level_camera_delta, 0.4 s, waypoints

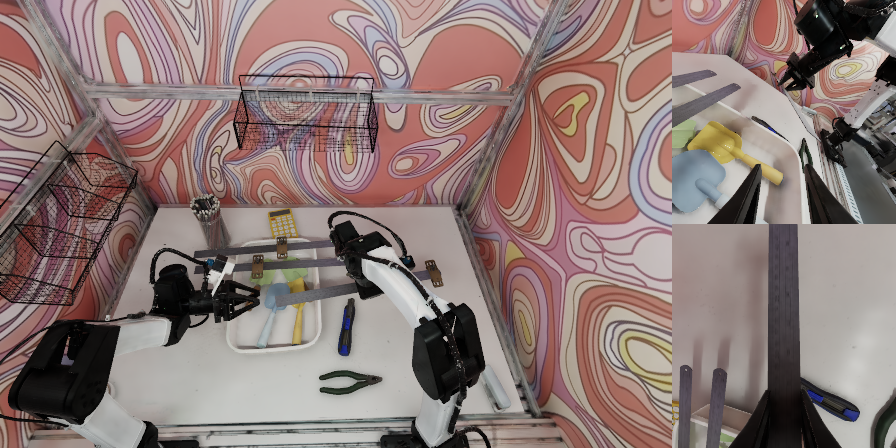R 121 762 438, 30 92 27, 26 19 -95, 27. L -180 743 384, 98 9 16, 18 -56 -81, 42. Camera 910, 2 76 64, 100 -3 0

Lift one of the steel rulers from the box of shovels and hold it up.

R502510498505517492473 L500500500500500500501
